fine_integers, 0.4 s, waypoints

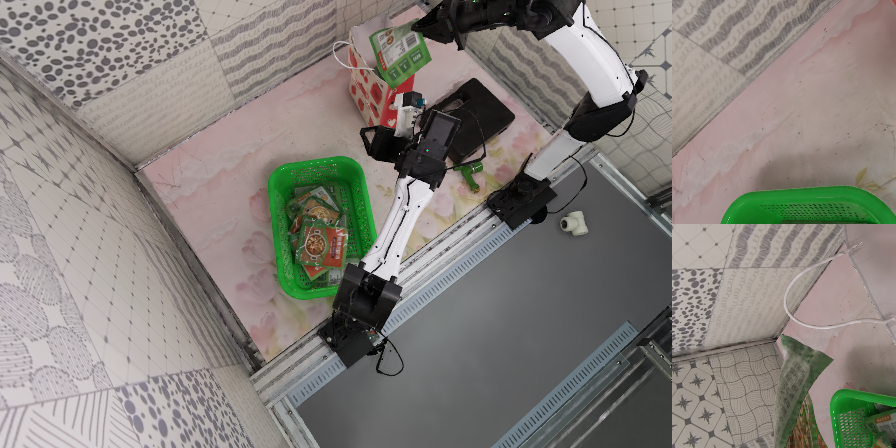R 383 -123 422, 69 49 -54, -39 -37 -84, 4. L 294 53 297, 87 2 -49, -32 -74 -59, 43. Camera -15 389 1033, 24 -19 -95, -59 -81 1
38273,-12320,42192,-19866,9368,-5948,369,29364,5270,29719,-22715,8623,-13083,4281

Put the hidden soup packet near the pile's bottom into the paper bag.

44693,-15033,42095,-23368,5623,-11671,0,29667,11506,21731,-27999,2881,-8337,4362
